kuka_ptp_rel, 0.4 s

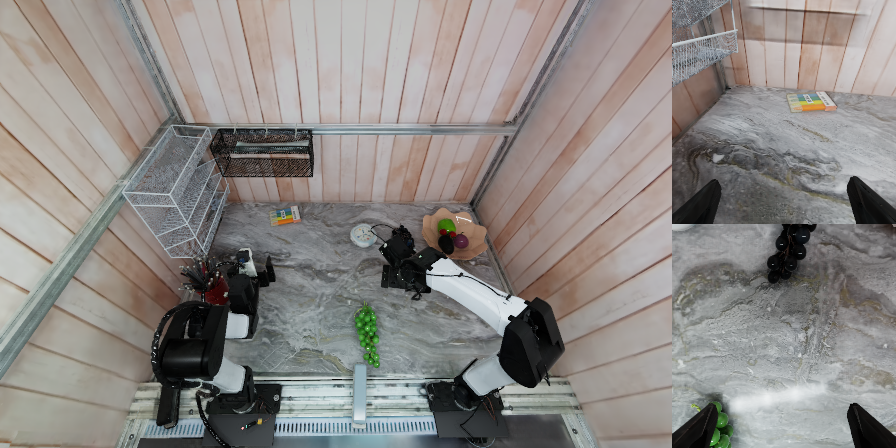R joints 34 89 69 -56 18 42, 293 -165 129, 35 -12 -93, -18 -98 6, 94. L joints 0 88 16 62 -6 -3, 380 321 119, 98 9 -20, 10 -99 4, 94. Camera -118 47 909, 64 0 -77, -1 -100 -1

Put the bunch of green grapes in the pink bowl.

R: PTP_REL {A1 11.60, A2 0.40, A3 -0.77, A4 -2.99, A5 2.03, A6 9.78}
R: GRIP(94.2)
